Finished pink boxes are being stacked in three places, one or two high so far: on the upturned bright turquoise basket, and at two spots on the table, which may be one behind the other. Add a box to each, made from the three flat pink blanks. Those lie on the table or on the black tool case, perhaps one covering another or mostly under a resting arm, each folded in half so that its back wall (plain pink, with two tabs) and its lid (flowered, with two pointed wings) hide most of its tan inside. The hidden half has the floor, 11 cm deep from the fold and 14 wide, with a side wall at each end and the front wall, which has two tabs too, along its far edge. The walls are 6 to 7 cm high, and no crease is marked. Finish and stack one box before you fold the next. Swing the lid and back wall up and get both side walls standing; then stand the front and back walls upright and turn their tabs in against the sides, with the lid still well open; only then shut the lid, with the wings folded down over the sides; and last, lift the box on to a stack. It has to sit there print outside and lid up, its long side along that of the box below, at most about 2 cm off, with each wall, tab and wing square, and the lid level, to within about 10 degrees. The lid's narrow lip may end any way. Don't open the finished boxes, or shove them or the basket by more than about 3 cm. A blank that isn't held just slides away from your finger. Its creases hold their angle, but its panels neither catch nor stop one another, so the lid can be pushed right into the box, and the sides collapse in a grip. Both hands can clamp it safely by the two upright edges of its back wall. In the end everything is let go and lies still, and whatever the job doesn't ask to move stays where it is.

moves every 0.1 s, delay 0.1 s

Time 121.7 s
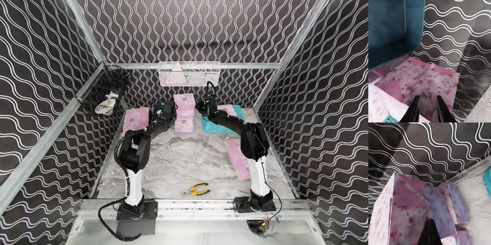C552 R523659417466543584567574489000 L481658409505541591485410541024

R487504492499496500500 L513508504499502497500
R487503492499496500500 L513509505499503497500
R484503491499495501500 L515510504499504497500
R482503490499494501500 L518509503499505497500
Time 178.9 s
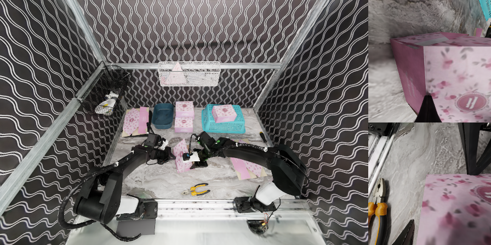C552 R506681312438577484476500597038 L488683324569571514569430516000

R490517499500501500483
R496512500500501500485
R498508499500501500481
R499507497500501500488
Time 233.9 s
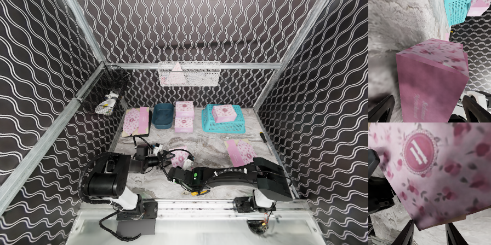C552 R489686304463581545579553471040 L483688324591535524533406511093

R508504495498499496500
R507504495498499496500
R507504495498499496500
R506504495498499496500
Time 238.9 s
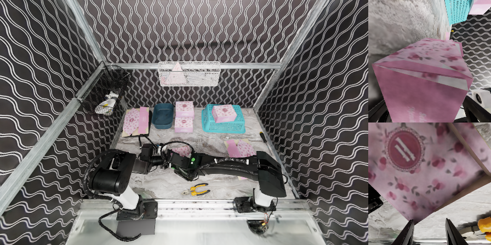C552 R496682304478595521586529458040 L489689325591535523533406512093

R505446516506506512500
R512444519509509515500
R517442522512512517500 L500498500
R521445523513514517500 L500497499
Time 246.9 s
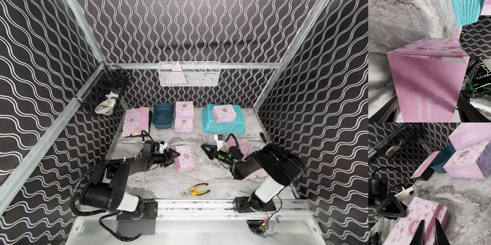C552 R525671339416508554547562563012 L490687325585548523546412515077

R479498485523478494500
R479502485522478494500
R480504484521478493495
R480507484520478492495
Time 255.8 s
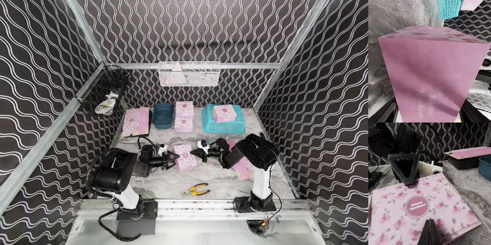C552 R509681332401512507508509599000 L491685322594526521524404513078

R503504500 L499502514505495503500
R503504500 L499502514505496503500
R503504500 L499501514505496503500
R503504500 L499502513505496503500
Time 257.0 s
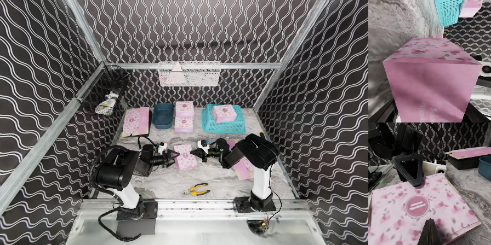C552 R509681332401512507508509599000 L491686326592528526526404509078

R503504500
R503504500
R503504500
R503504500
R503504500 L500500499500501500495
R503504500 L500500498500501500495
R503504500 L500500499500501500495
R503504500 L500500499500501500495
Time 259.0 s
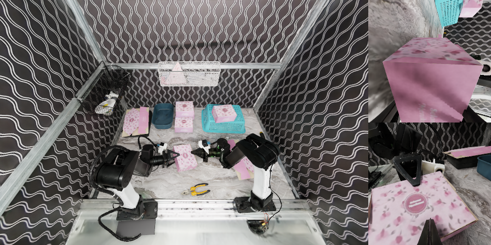C552 R511681333401512507509510599000 L491686326592528526526404510069

R509485500
R519480505498506498500
R527474511497511499500
R533468515498516499500
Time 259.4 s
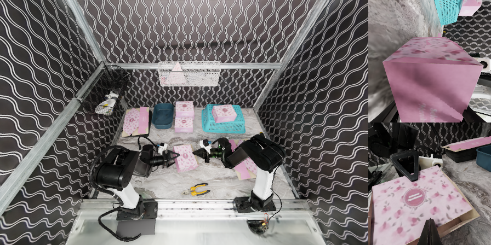C552 R514682332402518509512518598000 L492686325593527525525404509069

R536463521499519500500 L499501502
R535461520500520500500 L499501502
R535462519499520500500 L499501502
R535464521498520499500 L500501502
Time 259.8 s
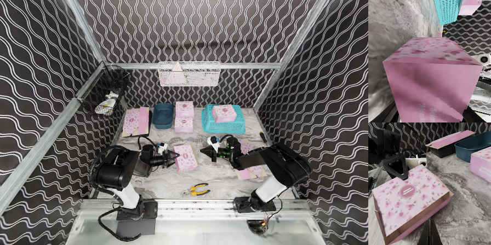C552 R526677334406524526531525592000 L492686325593527525525404509069

R536465523497521499500 L500501502
R534468524497520499500 L499501502
R531470522498518499500 L499501503
R524472520500514500500 L499501502
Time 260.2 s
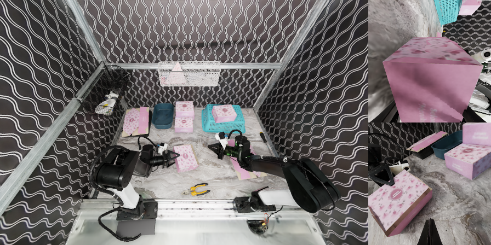C552 R537672338415531542551531580000 L492686325593527525525404509069

R518467520503512500500 L500501502
R513461521506509501500
R510456521508508502500
R508456520510507503500
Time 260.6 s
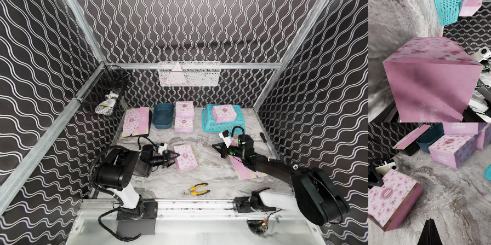C552 R543672340422540548561536570000 L491686326593527526526404509069

R507458518510506503500
R506459518511505503500
R506456519512505504500
R505454520513504504500
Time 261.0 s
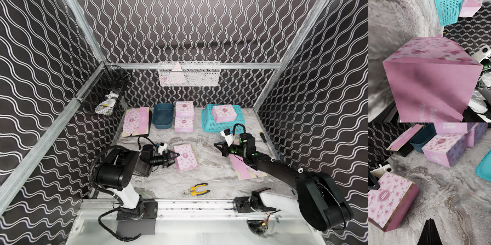C552 R546671341425544550566538565000 L491686326593527526526404510069

R504455519513503504500
R502456517514502504500
R500458516515501504500
R500458515515501504500
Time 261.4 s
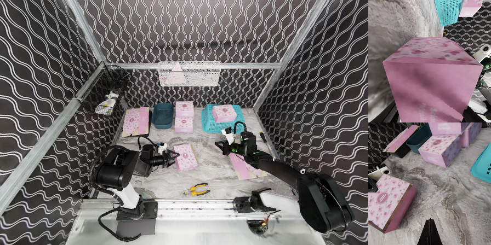C552 R547670342427545552568539562000 L491686326593527526526404510069

R499458515516501505500
R499457515516501505500
R498461514515500505500
R498471511511500503500
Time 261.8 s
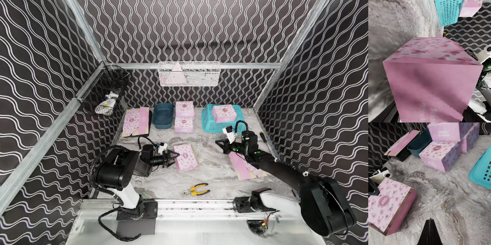C552 R548665344427541555568536564000 L491686326593527526526404510069

R498485506507500502500
R499494502503499501500
hold
R500501499
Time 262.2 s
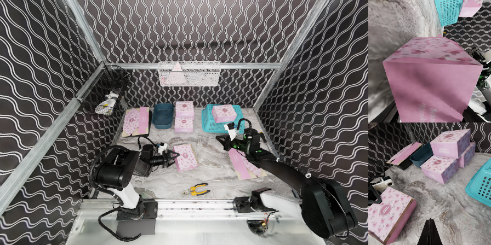C552 R547659347427535558568532566000 L491686326593527526526404510069

R499502498
R499502498
R499502498
R499502498
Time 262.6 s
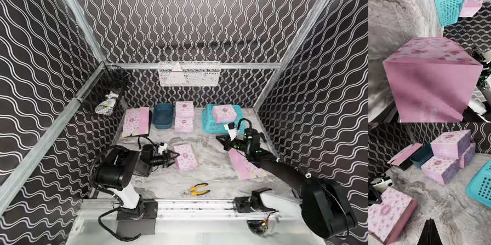C552 R547659347426535558568532566000 L491686326593527526526404510069

R500502499
R500502499
R500502499
R500502499
R500502499
R500502499
R500502499
R501502500
R501502500
R500502499
R489509495503493499500
R478516491507486498500
R472528488510480497500
R469535485512477497500
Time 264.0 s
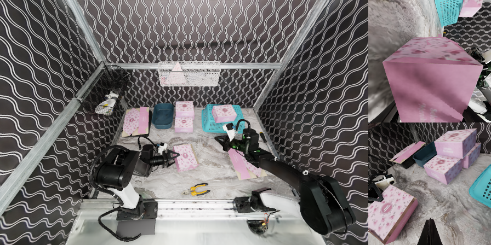C552 R544662346423535554563530571000 L491686326593527526526404510069

R478523488512482498500
R478519489515482499500
R476518488517480500500
R478519489514482500500
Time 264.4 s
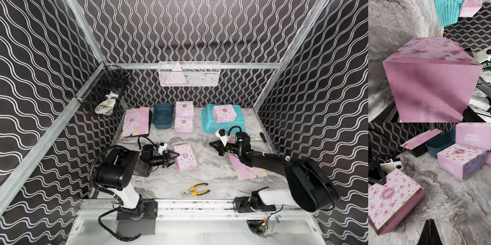C552 R537672342416534541550523583000 L491686326593527526526404510069

R478525486513481499500
R477524486515480500500
R480520487513483500500
R479522487513482500500
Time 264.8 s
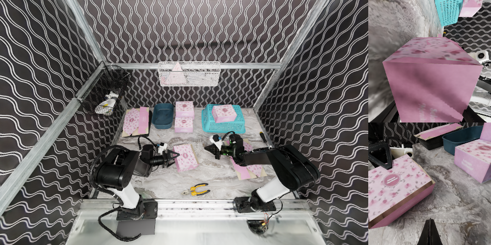C552 R531682339410534528535515593000 L491686326593527526526404510069

R479517489514482501500
R479519491514482501500
R478510493510487501500
R478500496508492502500
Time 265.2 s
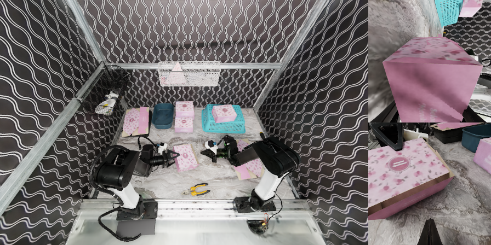C552 R526690335407533517520507598000 L491686326593527526526404510069

R479494497506495502500
R483496498504498501500
R487499499
R489501499
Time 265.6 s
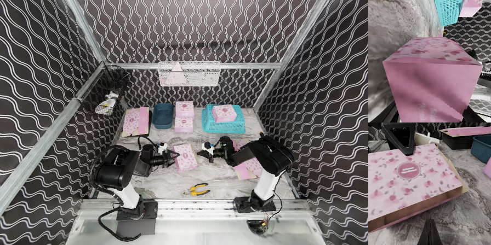C552 R520688334406531512513501599000 L491686326593527526526404510069

R490501500
R491500500
R491500500
R493499501
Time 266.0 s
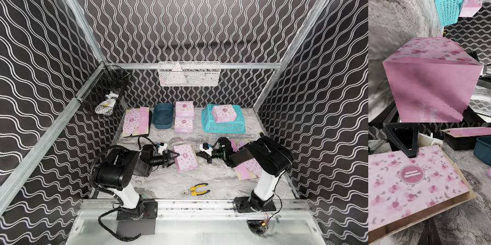C552 R518688332406531512513500599000 L491686326593527526526404510069

R495499501
R497499503
R497499503
R497499502
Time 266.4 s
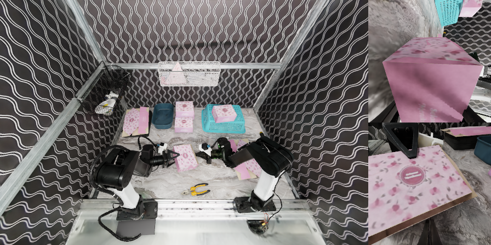C552 R517688332406532512513501599000 L491686326593527526526404510069

R497499502
R498499502
R498500502
R499500502
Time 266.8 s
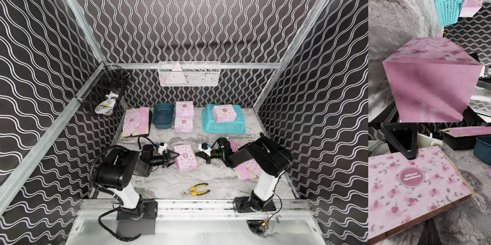C552 R516688332406531513514501599000 L491686326593527526526404510069

hold
hold
hold
hold
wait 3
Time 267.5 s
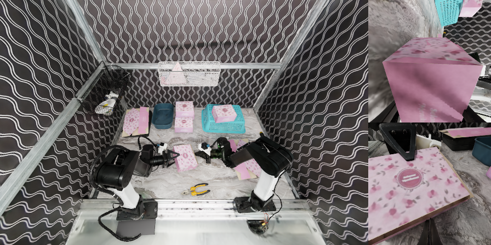C552 R516688333406531514515501599000 L491686326593527526526404510069

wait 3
R509503501
R519506502
R531510504 L500499500
R541515504 L500498500
R540517499499497500500 L500497500
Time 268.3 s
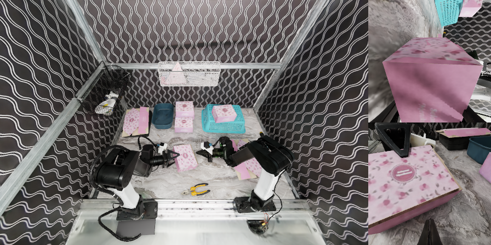C552 R521688336406530516517499599000 L491686326593527526526404510069

R534503498497501501500 L500493500
R530488499496506503500 L500490500500500499500
R524480499497508504500 L500489500
R526471499497513506500 L499484502501498498500
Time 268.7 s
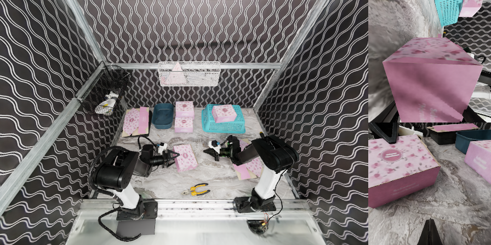C552 R533690339407530522523501597000 L491685326593527526526404510069

R530470498496517507500 L499479502501496497500
R535470499495521507500 L499474506502493496500
R536468503496524507500 L498472509502490496500
R531466512496525507500 L496471516502485496500
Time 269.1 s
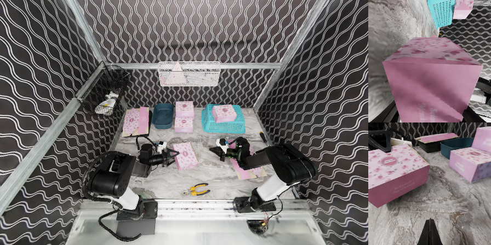C552 R541680339410525536539505592000 L491680326593524529522403510069

R528467517496526507500 L496469520502483496500
R525468521494526508500 L496468525503480496500
R526471521492527508500 L495467529503477496500
R527473521491528507500 L495467534504475496500
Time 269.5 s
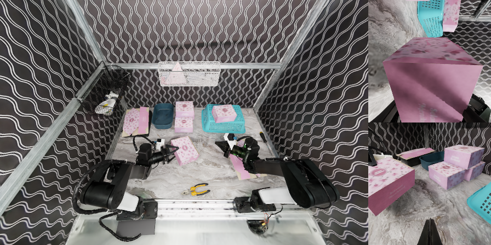C552 R548667344419518556558507581000 L491672331589521541517402512069

R528472522491529507500 L494465538504473496500
R518478515492522505500 L493463543506470496500
R509483509494514503500 L492459547507469495500
R504495503495508501500 L492460548507467495500
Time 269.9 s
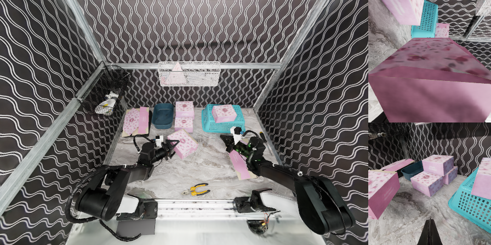C552 R554658349433516573574514565000 L493665339579518559512402514067

R504501501495505501500 L491461549507466496500
R504500501497504500500 L492463550507465496500
R503497501 L491469551505465497500
R502495500 L491479552504465497500
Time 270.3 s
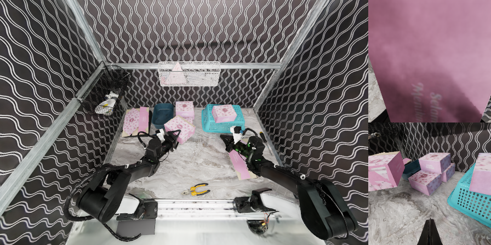C552 R554659349436519574577518562000 L496655352562511578506401509067

R502493500 L490484550503465498500
R501493500 L491488550503465498500
R501495501 L491488548504466498500
L492490548504467498500
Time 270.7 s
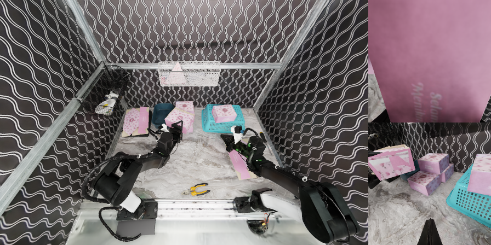C552 R555657349437519575578517561000 L499652369536508593502400507067

L492494546503469499500
L492496544502471499500
L493497542501473499500
L494498540500476500500
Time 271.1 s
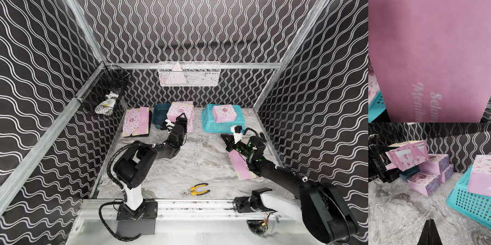C552 R555657349437519575578517561000 L501651382515505599500400505067

L495500538499478500500
L495503534499481501500
L495505529498484501500
L495506519498488501500
